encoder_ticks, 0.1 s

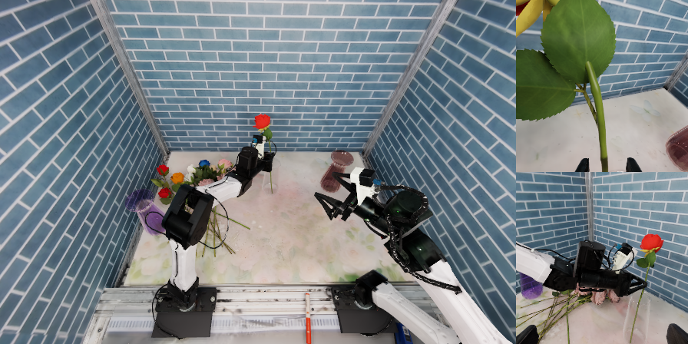R joints 24 36 48 -11 -24 0, 213 -137 400, 67 74 1, 74 -67 1, 92. L joints -29 112 77 22 4 -16, 509 6 231, 81 -54 -23, -48 -83 28, 26. Camera -145 73 876, 65 -2 -76, -1 -100 1
2327,2459,2592,1924,1778,2045,92,1719,3322,2920,2301,2096,1866,26

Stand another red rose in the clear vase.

2327,2459,2592,1924,1778,2045,92,1727,3210,2811,2296,2102,1863,26
